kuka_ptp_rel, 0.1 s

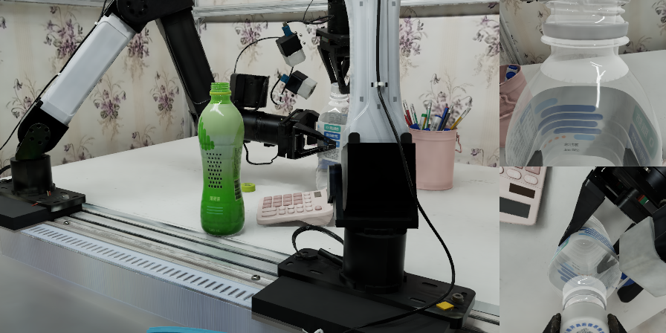R joints 30 110 111 -80 1 -109, 344 -107 205, 17 9 -98, 64 75 18, 29. L joints -35 130 59 64 45 15, 357 -88 105, 17 -98 -8, -97 -16 -18, 53. Camera -490 -482 265, 80 55 -22, 56 -83 0

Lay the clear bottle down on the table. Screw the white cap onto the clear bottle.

R: PTP_REL {A1 -0.01, A2 0.23, A3 0.25, A4 -0.32, A5 0.04, A6 5.57}
R: GRIP(17.7)
L: PTP_REL {A1 0.01, A2 0.00, A3 -0.01, A4 0.00, A5 -0.03, A6 -0.06}
L: GRIP(46.7)
